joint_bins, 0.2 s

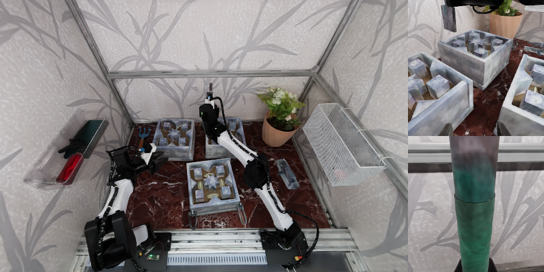R joints 37 146 142 -1 43 3, 615 11 297, 99 -11 -5, -11 -99 0, 15. L joints 18 71 39 0 67 29, 325 245 214, 59 -78 -21, -79 -61 2, 39. Camera -109 45 896, 63 1 -78, -1 -100 -1

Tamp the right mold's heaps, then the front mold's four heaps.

128 128 129 127 128 128 0 128 128 128 129 128 128 106
